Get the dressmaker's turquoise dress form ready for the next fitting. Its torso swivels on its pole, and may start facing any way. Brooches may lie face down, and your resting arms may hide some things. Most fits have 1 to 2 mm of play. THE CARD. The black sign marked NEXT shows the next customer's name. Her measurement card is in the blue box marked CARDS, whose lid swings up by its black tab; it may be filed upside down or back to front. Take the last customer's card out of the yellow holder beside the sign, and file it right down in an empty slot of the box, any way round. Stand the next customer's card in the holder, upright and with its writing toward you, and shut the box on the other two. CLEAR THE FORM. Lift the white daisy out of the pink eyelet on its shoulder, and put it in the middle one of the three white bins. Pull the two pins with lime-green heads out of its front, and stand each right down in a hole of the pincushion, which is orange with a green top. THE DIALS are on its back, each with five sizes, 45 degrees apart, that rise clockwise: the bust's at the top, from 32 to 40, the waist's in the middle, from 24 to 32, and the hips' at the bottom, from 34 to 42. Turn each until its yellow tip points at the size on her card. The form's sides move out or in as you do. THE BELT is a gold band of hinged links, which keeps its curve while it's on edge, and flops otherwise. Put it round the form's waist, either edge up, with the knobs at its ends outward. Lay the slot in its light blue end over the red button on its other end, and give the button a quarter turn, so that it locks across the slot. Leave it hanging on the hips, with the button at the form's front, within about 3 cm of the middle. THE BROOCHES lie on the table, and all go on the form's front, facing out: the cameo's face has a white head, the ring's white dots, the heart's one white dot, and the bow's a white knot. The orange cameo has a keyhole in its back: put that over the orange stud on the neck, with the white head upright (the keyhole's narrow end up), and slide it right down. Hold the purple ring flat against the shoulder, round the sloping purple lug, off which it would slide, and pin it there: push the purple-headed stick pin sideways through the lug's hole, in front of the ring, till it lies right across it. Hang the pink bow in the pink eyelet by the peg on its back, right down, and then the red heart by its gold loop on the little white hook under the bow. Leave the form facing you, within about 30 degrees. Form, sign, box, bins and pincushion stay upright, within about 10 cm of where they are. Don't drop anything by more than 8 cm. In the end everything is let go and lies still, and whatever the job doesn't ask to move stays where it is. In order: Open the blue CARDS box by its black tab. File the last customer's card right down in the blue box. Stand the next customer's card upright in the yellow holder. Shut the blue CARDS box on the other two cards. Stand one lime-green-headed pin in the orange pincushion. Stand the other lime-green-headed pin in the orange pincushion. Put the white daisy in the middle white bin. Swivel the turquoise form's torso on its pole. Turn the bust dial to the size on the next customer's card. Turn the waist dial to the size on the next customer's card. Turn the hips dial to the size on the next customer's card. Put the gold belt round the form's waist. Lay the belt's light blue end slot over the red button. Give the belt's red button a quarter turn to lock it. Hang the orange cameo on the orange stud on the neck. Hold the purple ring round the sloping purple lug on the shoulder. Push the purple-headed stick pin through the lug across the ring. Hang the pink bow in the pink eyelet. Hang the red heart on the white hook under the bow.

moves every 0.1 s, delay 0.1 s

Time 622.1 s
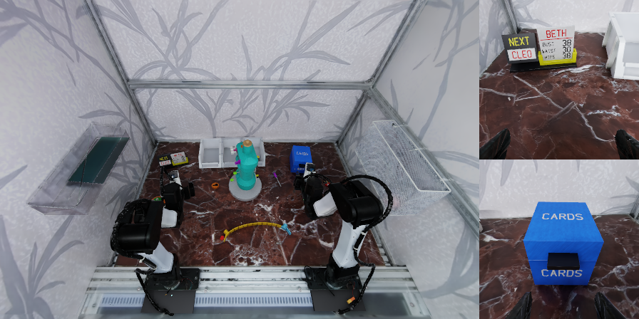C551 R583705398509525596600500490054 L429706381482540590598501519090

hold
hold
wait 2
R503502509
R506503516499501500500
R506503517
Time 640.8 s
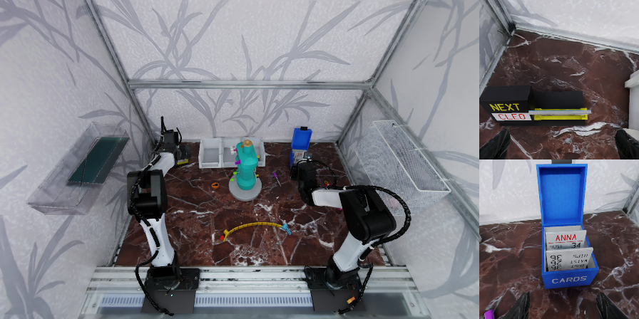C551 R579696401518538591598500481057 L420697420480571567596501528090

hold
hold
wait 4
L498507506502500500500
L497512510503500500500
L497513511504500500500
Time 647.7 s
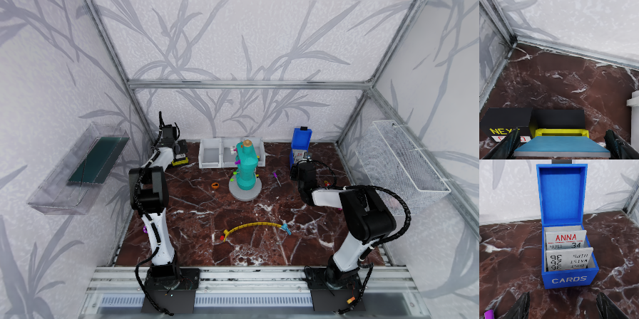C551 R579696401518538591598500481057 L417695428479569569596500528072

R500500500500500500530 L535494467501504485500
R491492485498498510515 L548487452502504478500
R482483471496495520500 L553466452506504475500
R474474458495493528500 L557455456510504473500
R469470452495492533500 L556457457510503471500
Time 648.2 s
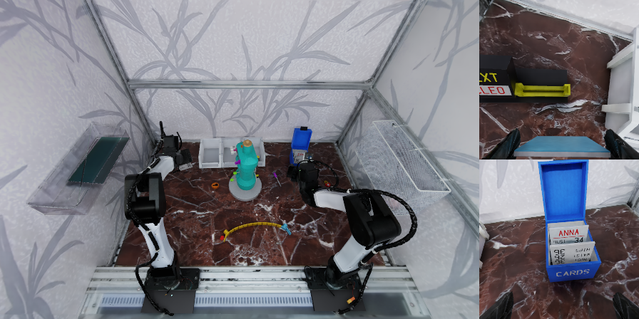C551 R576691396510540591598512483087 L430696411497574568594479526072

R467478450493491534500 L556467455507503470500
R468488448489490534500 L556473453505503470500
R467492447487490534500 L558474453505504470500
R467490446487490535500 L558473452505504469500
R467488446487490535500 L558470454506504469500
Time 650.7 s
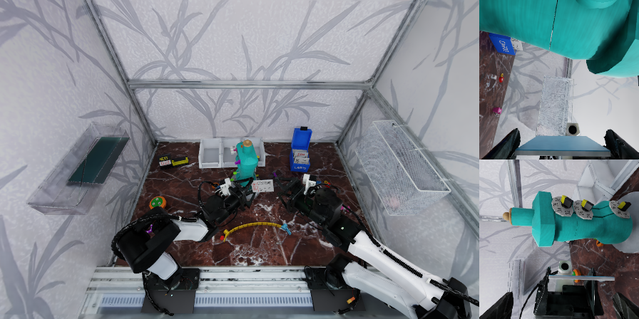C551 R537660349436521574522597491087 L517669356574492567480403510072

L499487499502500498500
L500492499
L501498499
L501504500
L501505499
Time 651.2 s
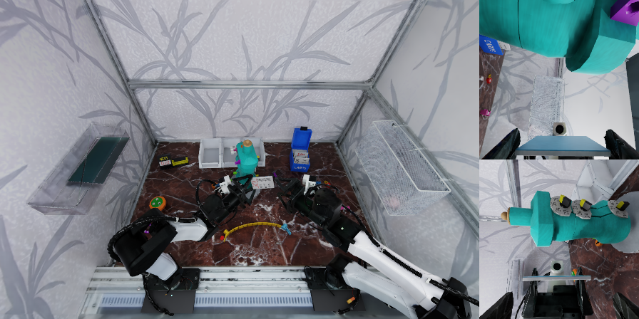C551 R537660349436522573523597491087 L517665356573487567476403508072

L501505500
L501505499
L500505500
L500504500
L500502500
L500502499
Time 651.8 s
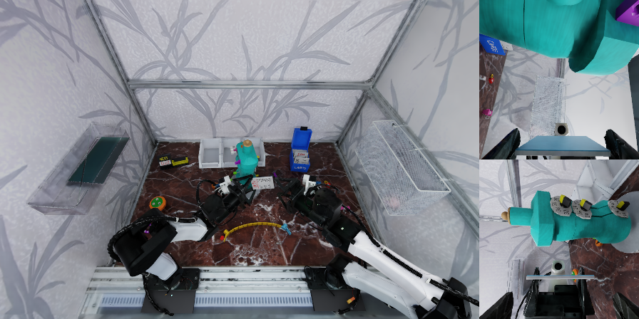C551 R537660349436521573522597491087 L517666356573489567477403509072

hold
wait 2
R495502506
R492503511
R491502512
R490498512
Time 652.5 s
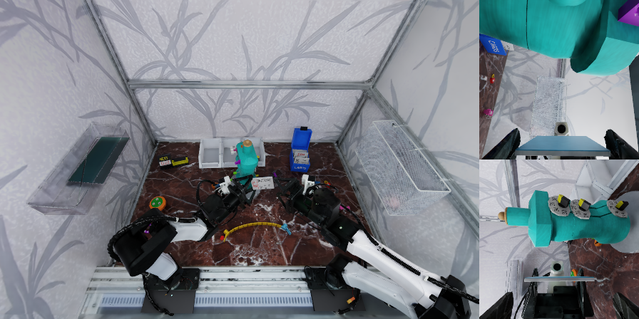C551 R536664350436525573524596489087 L517666357573489567478403509072

R491492511503500502500
R491487511505500503500
R493486509504501503500
R493487509504501503500 L501500498
R494486511504501502500 L502500498
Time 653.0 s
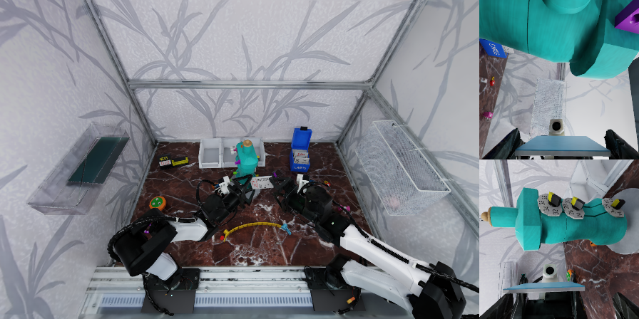C551 R533666352435525572525596489087 L516666357572489569477403509072

R494487513504501502500 L502500498
R494487513504501502500 L502500497
R496487510504501502500 L503500496
R497486508503501502500 L504500495501503500500
R498486508503502502500 L505499495501503500500
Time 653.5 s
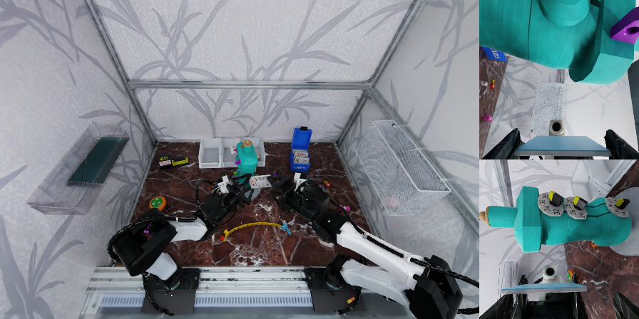C551 R531666354435525572525596489087 L515667358570490570477403508072

R499486508503502502500 L505499495501503500500
R499487508503502502500 L505499495501503500500
R500487508503502502500 L504499495501503500500
R500488507503502502500 L504499496501503500500
R501490506503502502500 L504500496
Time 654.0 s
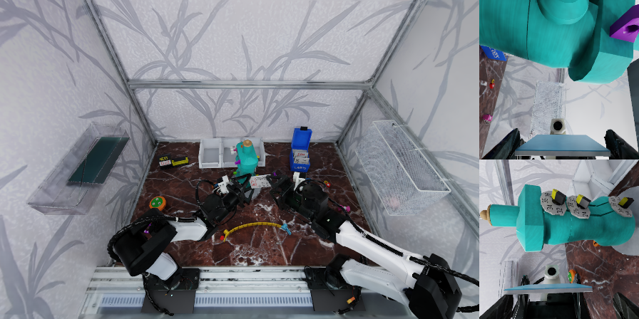C551 R530665354435524572525596490087 L515666358571489570477403508072

R501492505503502502500 L504501496
R502493504502502501500 L504502496
R502495503 L503502497
R503497503 L502503498
R502499502 L502504499
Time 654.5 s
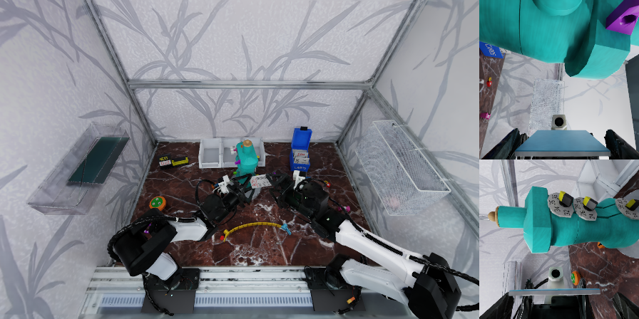C551 R531661356436521574522597492087 L518666354576488563478403508072

R499505497 L491502511498494500500
R496507494498497499500 L488503516497491499500
R497507495498497499500 L488503516497491499500
R497507495498497499500 L489503515497491499500
R498507496498497499500 L492502511498493499500
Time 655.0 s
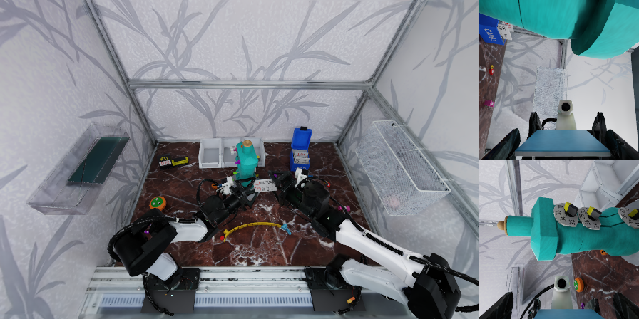C551 R532661357438520575522597492087 L518666354576488563478403508072

R498507496498498499500 L494502508498495499500
R499507496 L497501505499497499500
R499507497 L499501503
R500507498
R500506498
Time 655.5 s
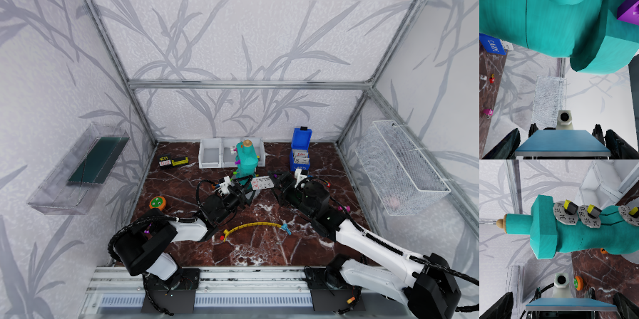C551 R531661356437521575522597492087 L517667356573489567478403509072

R500504498 L501498499
R500502499 L501497499
L501497499
R500499499500500500479 L501497499
R500499500501500500479 L501498499
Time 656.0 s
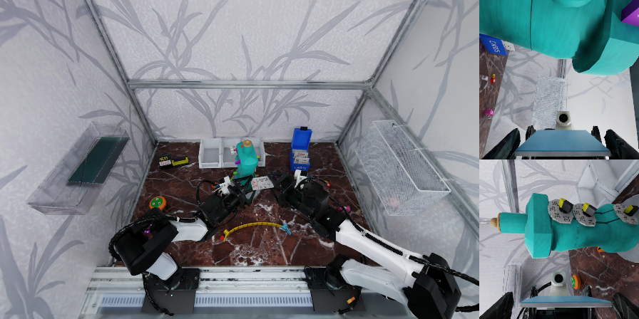C551 R531663356437522574523597491077 L517667356573489567478403509072

R500499500501500500489 L500497500
R500498500501500501495 L500498500
R500498500501500501495
R500498500501500501495 L500498500
R500498500501500501505 L500498500
R500498500 L500498500
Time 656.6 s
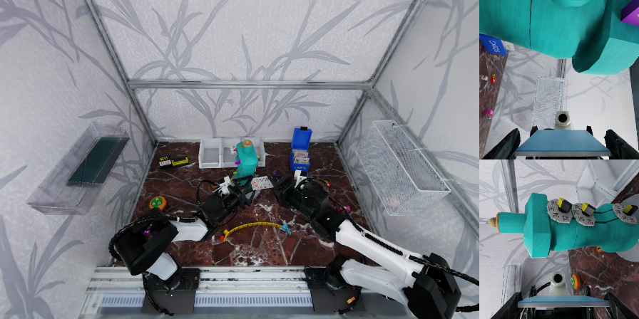C551 R531663356437522574523597491071 L517667356573489567478403509072

R500498500 L500498500
R500498500 L500498500
R500498500 L500498500
R500498500 L500498500
R500498500 L500498500
R500498500
R500498500
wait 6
L500499500500500500517
L500499500500500500517
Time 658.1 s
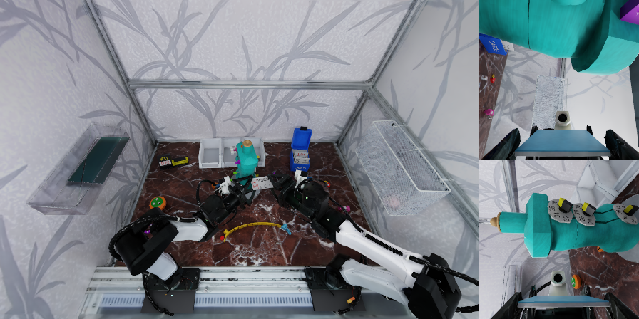C551 R531663356436521574523597491071 L517666356573488567477403508077

L500500500499500501511
L500504500
R500502501 L500505500
R500502501 L500505500
R500502500 L491506494499499502500
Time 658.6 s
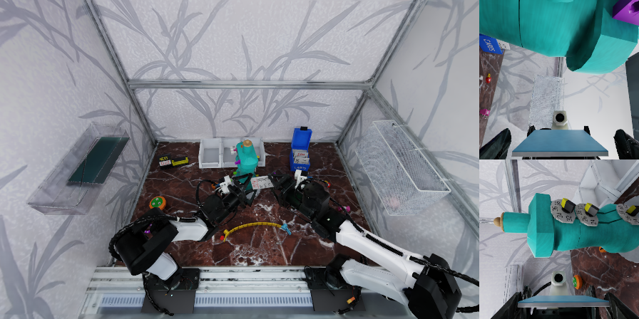C551 R531662356436521574522597492071 L517665356573487567476403508088

L482505487
L475506480
L473509477
L483510484
L491511491
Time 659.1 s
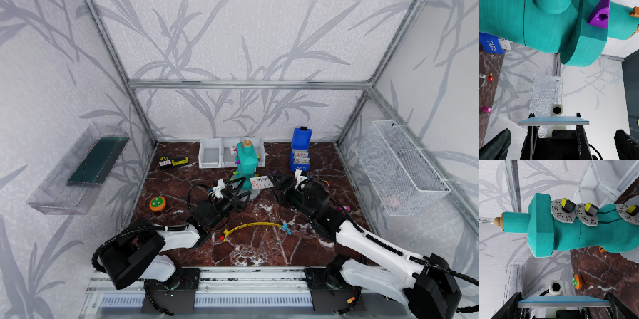C551 R531662356436521574522597492071 L509664350572486568475403506088

R516508516499501491500 L498512496498500503500
R532514532500501483500 L499513497498500503500
R542517545500501475500 L499512497498500503500
R539515547501498472500 L499512497498501503500
R531512545501495471500 L499510497
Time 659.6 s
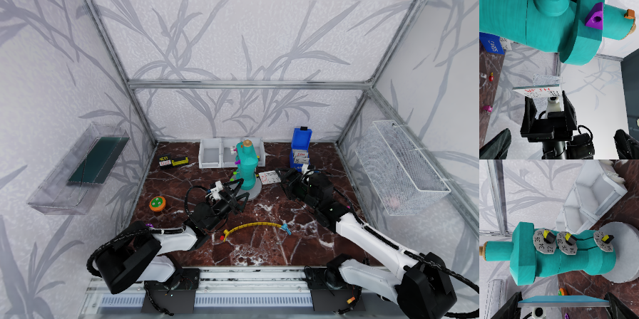C551 R544667369446533578538592487071 L508666350572487568476403507088

R529512546501494470500 L500506498
R529511549500495470500 L500503499
R531510551500495469500
R531509552500496469500
R532509553500497469500
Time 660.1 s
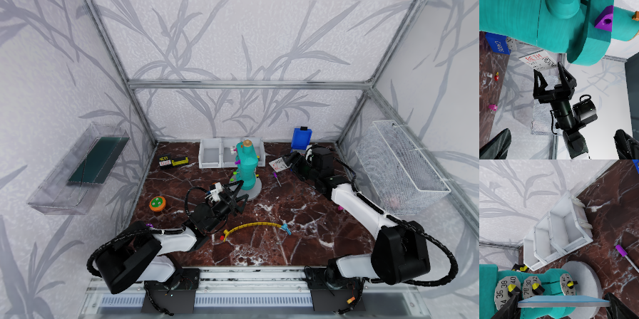C551 R556670391458550576566574488071 L508667350573489568477403508088

R533510553499498468500
R536510554499499467500
R539510554498500467500
R542511553498501466500
R545513551497501466500
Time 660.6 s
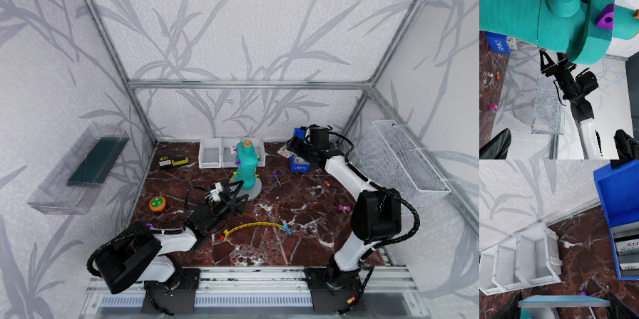C551 R566671413474559576586550491071 L508667349573489568477403508088

R548515549497502465500
R551517544496502465500
R553519540496502465500
R542527526496502473500
R531534514496501480500
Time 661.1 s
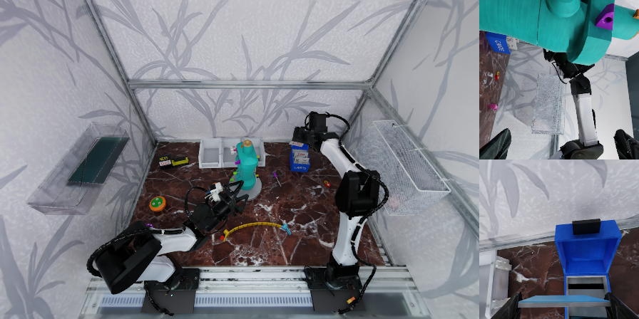C551 R583676434500564577599512490071 L508667349573489568478403508088

R518528505496501487500
R511518503498500492500
R508511504499501495500
R507508503500501496500
R507509503499501497500
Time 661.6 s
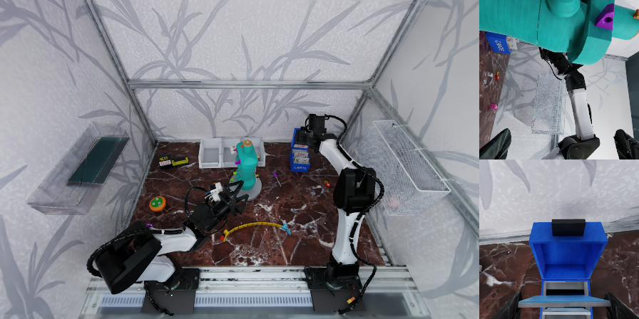C551 R586681435505565575599503490071 L508667349573489568478403508088

R506509502499501497500
R505509501
R505508501
R503505500
R502502500
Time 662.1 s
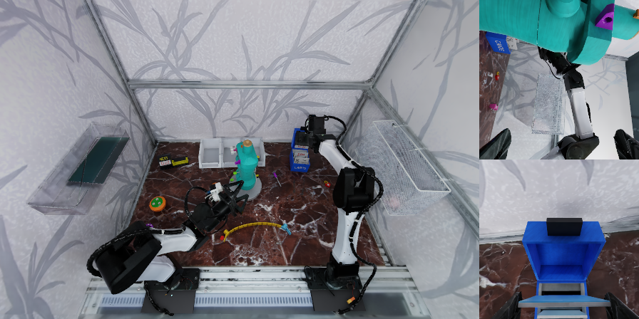C551 R587683435508566575599501489071 L508667349573489568478403508088

hold
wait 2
R498510500
R497521499
R497528499
R497528501
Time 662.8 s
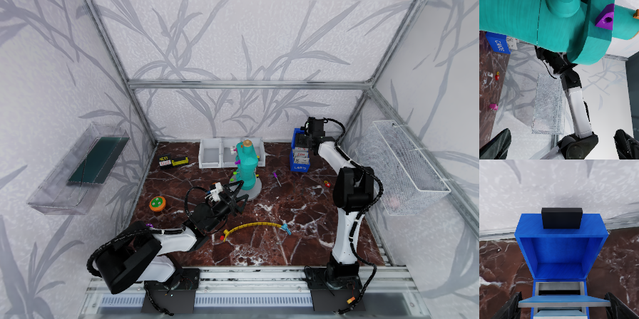C551 R588689434508567573599500489071 L508667349573489568478403508088

R498524504
R498521505
R497512505
R498511505
R497509505
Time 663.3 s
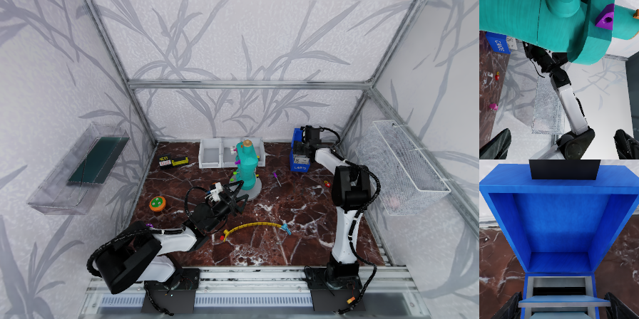C551 R588699434508567573599500489071 L508667349573489568478403508088

R498510503
R498512502
R498512501
R498512500
R498508500
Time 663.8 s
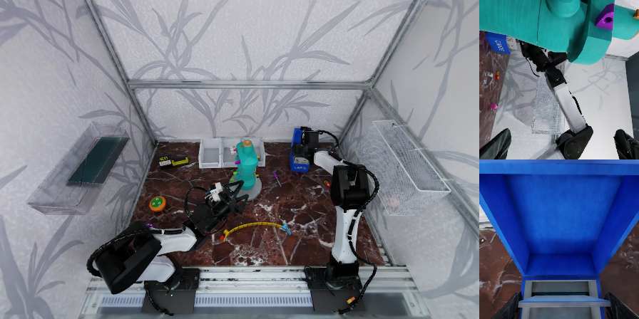C551 R588702435508565575599501489071 L508667349573489568478403508088

R498510499
R498513499
R498515499
R498515498
R498515498
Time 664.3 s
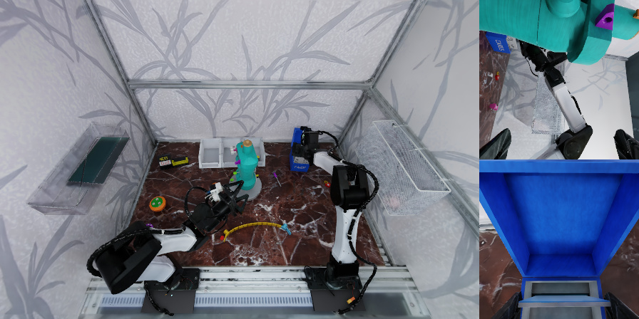C551 R588702436508564577599501489071 L508667349573489568478403508088

R498515497497500500500
R498515497496500500500
R498515497496500500500
R498515497496500500500
R499515497497500500500
R499515497496500500500
R499515496496500500500
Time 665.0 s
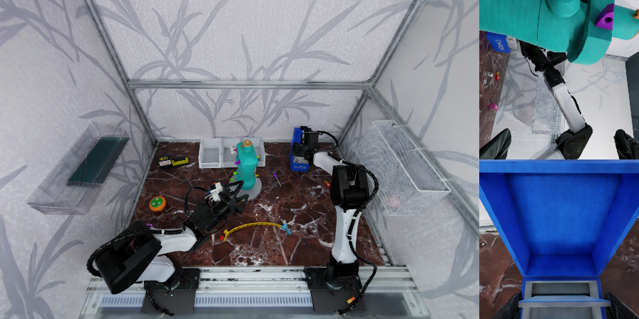C551 R588702436508563577599501489071 L508667349573489568478403508088

R500517496496500500500
R501518495496500500500
R500518495496500500500
R499518494495500500500
R499518494495500500500
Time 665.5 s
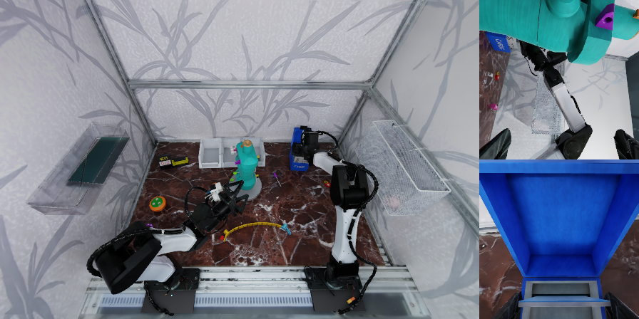C551 R587702437508562578599501489071 L508667349573489568478403508088

R499518494495500500500
R500518494495500500500
R500518494495500500500
R499518494495500500500
R499518494494500500500
R499509494494500500500
R499500494494500500500
R499492494494500500500
R499484494495500500500
R499475494496500500500
R499467495
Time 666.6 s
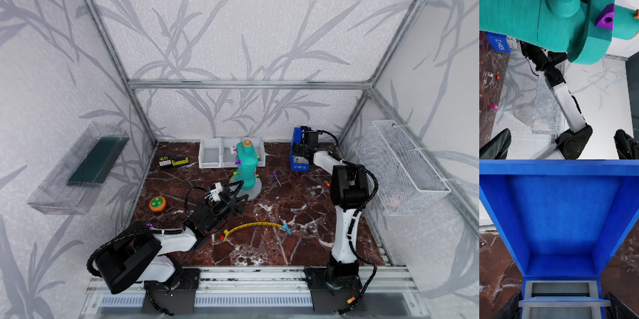C551 R588702436508565575599500489071 L508667349573489568478403508088

R500460496
R499454496
R499449497
R499443498
R499439498504500501500
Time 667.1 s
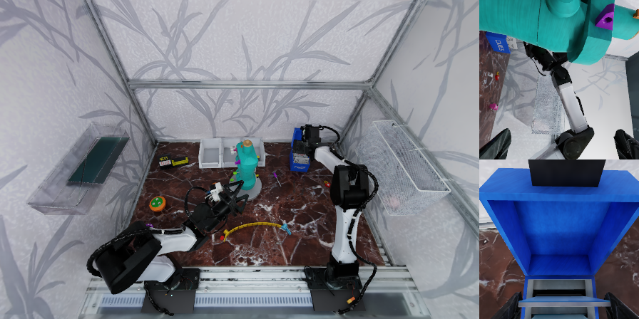C551 R588697436508569572599499489071 L508667349573489568478403508088

R499438497504500501500
R498443496504500501500
R498447495504500501500
R499458494505500501500
R499466495505500501500
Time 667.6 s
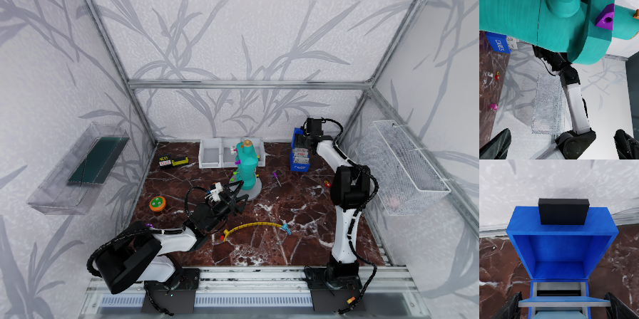C551 R588689436508570571599499489071 L508667349573489568478403508088

R499470495505500501500
R499473495505500501500
R499474496506500501500
R499469498507500501500
R498464499508500501500
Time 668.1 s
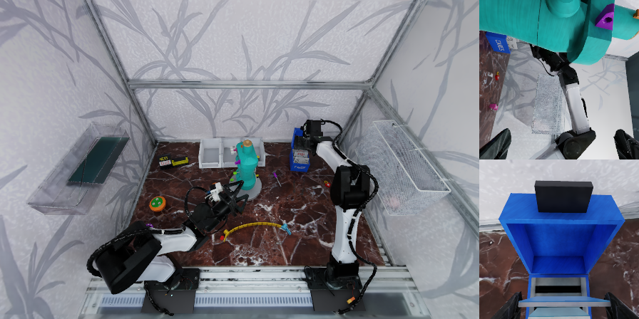C551 R588693435509572569599499489071 L508667349573489568478403508088

R498460501508500501500
R499461500508500501500
R499461500508500501500
R499461500508500501500
R499463500507500501500
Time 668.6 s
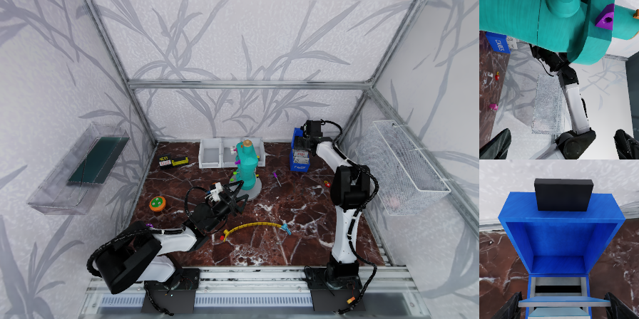C551 R588690435508570571599499489071 L508667349573489568478403508088

R499471500506500501500
R499484501503500501500
R500495502
R500501502
R499504501
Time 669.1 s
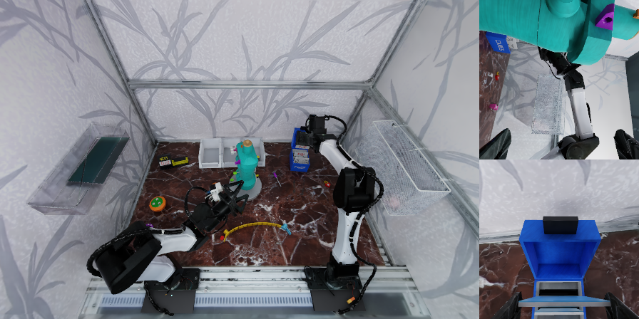C551 R588681435508565575599500489071 L508667349573489568478403508088

R499506500
R499507500
R499507500
R499507500
R500507500
R500507500
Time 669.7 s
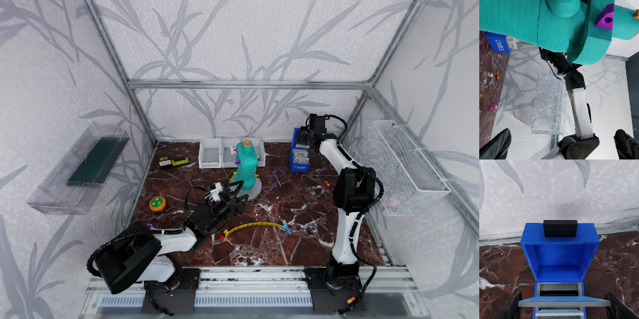C551 R588681435508565575599501489071 L508667349573489568478403508088

R500507500
R499507500
R500507500
R500506500
R500504500
hold
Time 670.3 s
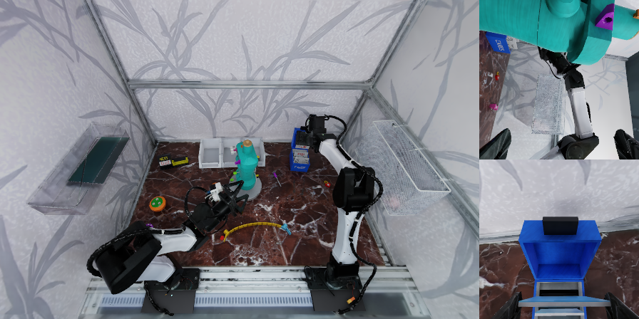C551 R588682435508566574599500489071 L508667349573489568478403508088

hold
hold
R497511500502499499500
R494522501503499499500
R495530501
R495526502503499499500
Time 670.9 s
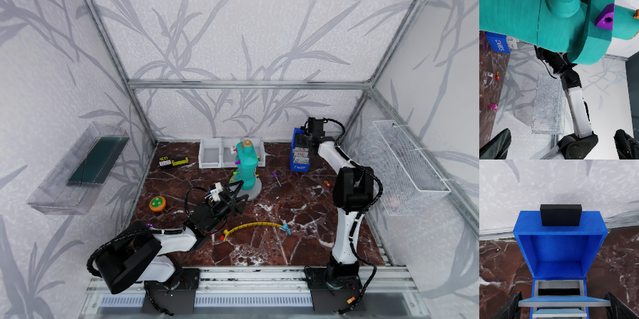C551 R588690434508568573599500489071 L508667349573489568478403508088

R496521506505499499500
R497522506505499499500
R498517505504499499500
R498516504503499499500
R498513504503499499500
